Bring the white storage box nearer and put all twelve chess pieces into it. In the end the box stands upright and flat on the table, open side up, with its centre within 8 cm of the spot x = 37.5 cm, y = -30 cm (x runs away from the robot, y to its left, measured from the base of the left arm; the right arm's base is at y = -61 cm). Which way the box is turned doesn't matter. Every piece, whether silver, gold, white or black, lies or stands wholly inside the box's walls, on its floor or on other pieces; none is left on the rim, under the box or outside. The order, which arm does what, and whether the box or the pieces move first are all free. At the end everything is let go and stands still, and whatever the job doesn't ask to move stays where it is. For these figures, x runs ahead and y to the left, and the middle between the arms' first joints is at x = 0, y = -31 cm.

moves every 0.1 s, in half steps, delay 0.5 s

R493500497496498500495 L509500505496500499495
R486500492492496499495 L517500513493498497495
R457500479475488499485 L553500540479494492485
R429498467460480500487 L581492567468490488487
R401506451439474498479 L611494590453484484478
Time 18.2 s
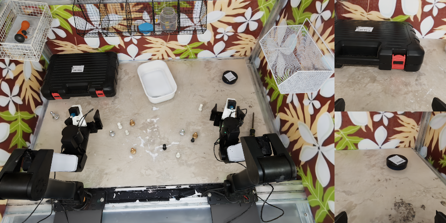C560 R565693373517521596599498483092 L408693365494520598600494508093

R393528438419474495485 L614516593434476483484
R391562420400472488479 L617548587418472484479
R398578403392472485486 L615572576409470487486
R405580395393474483486 L611578564406472488485
R405576391395472484492 L613574558408472488492
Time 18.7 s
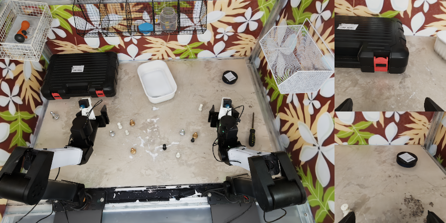C560 R557688371508528596600497493072 L421690374498528596599491505073

R414570399405474485495 L598568541416476491500
R423558404416478489500 L587566525419480493500
R454542425439486492500 L549564489435486497500
R473528443459492495500 L519556467451488500500
R493514461475498497500 L490550447462492505500
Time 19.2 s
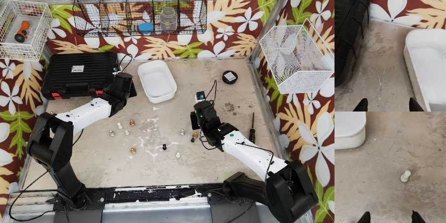C560 R530691363489570570598496520043 L453688401497561579596480518043

R497504475485500499500 L489530462475494503500
R496496488493500502500 L495520474486498503500
R495494492 L498514484490498503500
R495494496 L498512489492498503500
R495492496 L498510489492498503500
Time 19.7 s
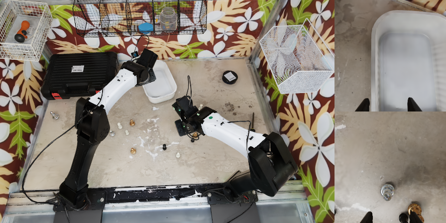C560 R517700351487593535594501533040 L469694412497583556593481533041

R497492497 L499510491495500502500
R496494499 L500510494
L501508496
L501508498
L501508498
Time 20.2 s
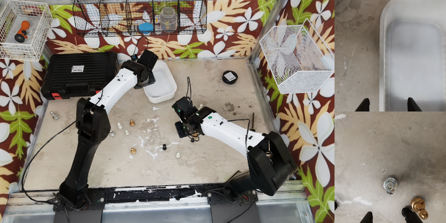C560 R517701349487594531594502533040 L468695409495586551592484535041

L500506500
hold
hold
hold
L495504507503500503500
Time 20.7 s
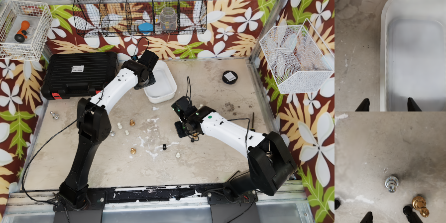C560 R517701349487594530594503533040 L468696408495587549592485536041

L493508512507500505500
R500516506 L488522521510498508500
R497532514 L484530530514498509500
R496556522 L481536538514498508500
R497578525 L482544542514500508500
R498576521 L484540537511500506500
R498562521 L483532534511500506500
R497536518 L483512528509500504500
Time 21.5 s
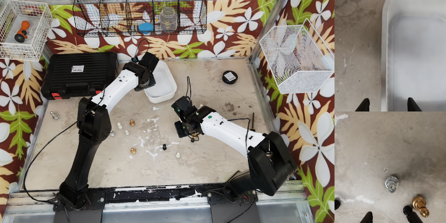C560 R517701349486594530594503533040 L468700408494587549592486536041

R499520513 L484498524509498504500
R504514506 L486490520509498504500
R508516501 L485492516507498505500
R510516497 L486492514507498505500
R511516498 L484492513505498504500
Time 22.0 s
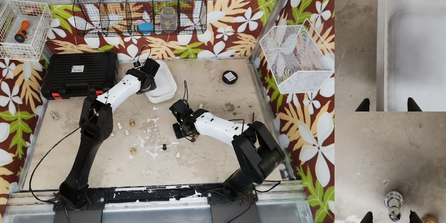C560 R515712352487595529594503533040 L468709411493586551593487535041

R510514497497498497460 L487494512505500504460
R505510498499500497460 L488496508503500503460
R503506499499500497484 L494496504501500503482
R501504498499500497489 L496500499499500502495
R503504497499500497489 L496500499499500504495
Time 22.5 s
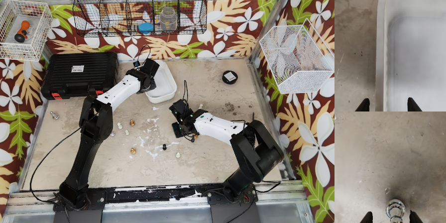C560 R514712353485594531594504533040 L467709412493585553593486535041

R503504497499500497489 L496500499499500504495
R503486499 L497492490
R503470499 L498484484
R505434498 L500470455
R504400500 L501454425
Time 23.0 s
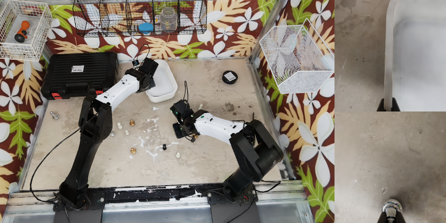C560 R515713354486594531594503533012 L466709414492584554593486535006

R520380503504506501490 L499434390
R539378500503510503490 L512416374
R568414490500514500490 L520412369504502495495
R583446485498516499490 L525408373508498490495
R565470480496512499490 L521416382512494485495
R544482480498508499490 L520426386515492484495
R521488484 L516444397512492485495
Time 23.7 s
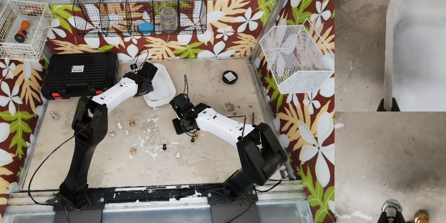C560 R516702354487594530595503533012 L464707403488585552593491535006

R509488488 L516456408512490485495
R504484491 L514460441512490485495
R501482492 L510462463512490485495
R501482492 L508460486512490485495
R500484494 L505462493510490485495
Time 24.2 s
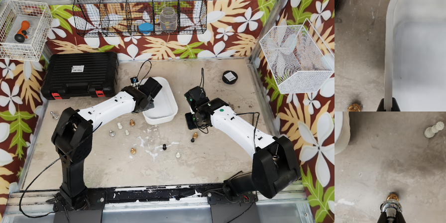C560 R528695354491595531597502522012 L466699376487585550595496531006

R500490496 L508460497510492485495
L508462497510494485495
L508462497509496486495
L508462497509496486495
L511464498509496486495
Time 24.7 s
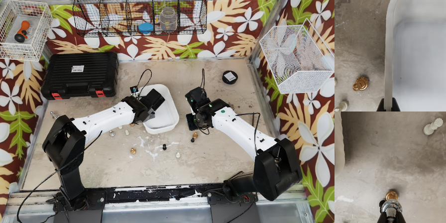C560 R529694353491594532597502523012 L467698366486585551594496533006

R499498504 L509478499506498489495
R499498504 L506494500
L504504501
L502506501
R499498504 L502504501
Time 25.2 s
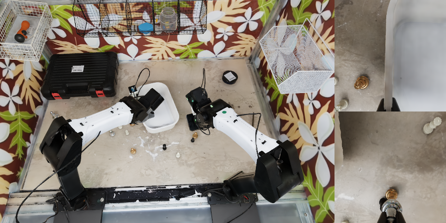C560 R529694353491594531597502523012 L467695366488584553593492534006

L502506501
L502506501
L503506499
L501506498
L501506498
L501506498
L501504498
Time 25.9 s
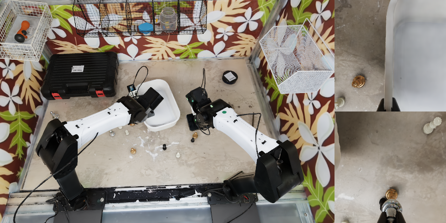C560 R529694353491594531597502523012 L468693366490583555593487535006

L500504500
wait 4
L500520500
L500538500
L500564500
L501580503
L504572506
L507554509
L511524511506500496495
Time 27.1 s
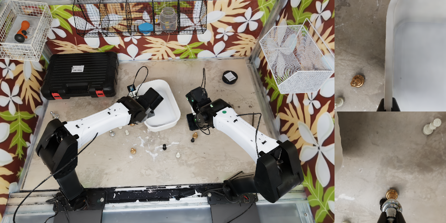C560 R529693353491594532597502523012 L468694366491583555593487535006

L511506511506500496495
L506502507
L502502505
L500504504
L499504502
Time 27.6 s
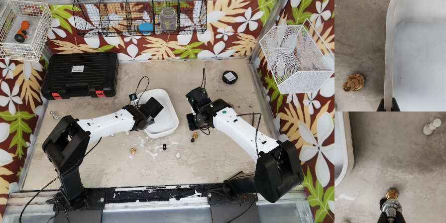C560 R529693353491594532597502523012 L467708364489584553593489535006

L499502502502500501529
L499500502502500501529
L497502501499500502521
L494502498
L493504495
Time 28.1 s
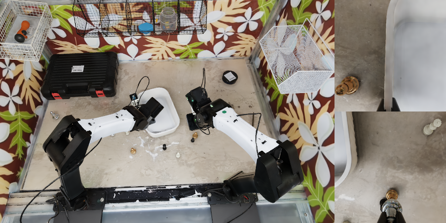C560 R529693353491594532597502523012 L468708365491583554593487535006

L495504496
R493498506 L495486496
R487494512 L495470496
R464488540 L498438499
R442486561 L503410503
R417486584 L497406503
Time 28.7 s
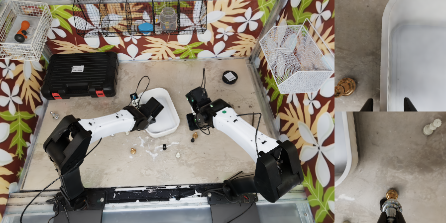C560 R529693353491594532597502523012 L469708366492583555593486535034

R405492592500500500490 L487414499
R401498597 L449438498504500500500
R405504597 L419458499506500502500
R407512597497504497490 L372472505507498503500
R411520594498504495490 L347476508507500503500
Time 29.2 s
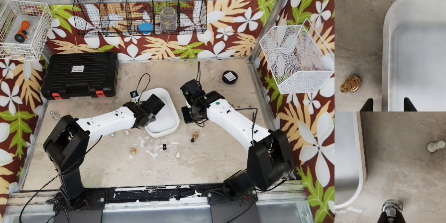C560 R522691362489594533597503523012 L469703366489584553593489535034

R423528580496504494490 L341476514510504502500
R434534567495504492490 L345474518513508501500
R463532535493504491490 L351474520513512501500
R485528511491504490490 L353476521513514501500
R507524488490504488490 L354476524514516503500
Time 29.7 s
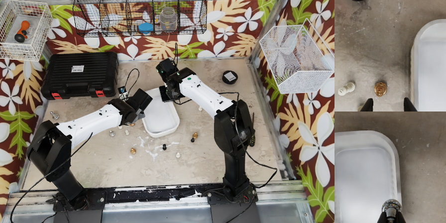C560 R499690387485592535597506525012 L453697365485583553592492538034

R510514485493504491490 L356478524514518503500
R510514485495504492490 L358484525516520504505
R509514486495504492490 L358488529516520504505
R509514488495504492490 L358496529518520505505
R507514488497502492490 L358504536517522506500
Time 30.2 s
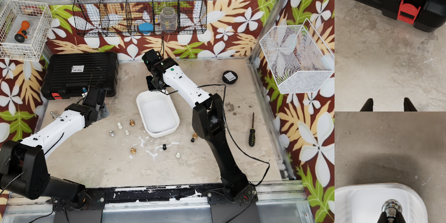C560 R486694401484592536597507525012 L415696366478582553589495545034

R505512491498502493490 L372512537517522506500
R502510494 L386506540519522507500
R504510495 L426484547522522509500
R506510496 L455470549522520509500
R505510498 L485464546521518508500
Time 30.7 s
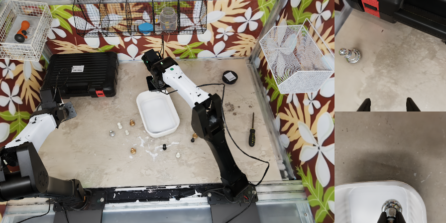C560 R486694400486593534597506524012 L379698366475581553588497547039

R503506499 L496464539519514505500
L501468532516512504500
L501470530515508501500
L500472528515508501500
L500472528515508501500
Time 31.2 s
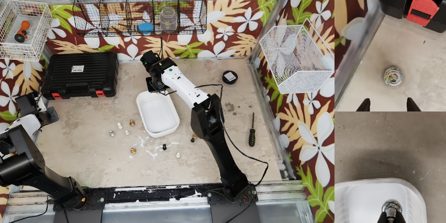C560 R487695399489593534597503523012 L359705366475580554590498544040

L500474523512506502500
L499482515508504501500
L499488508
L499496502
hold
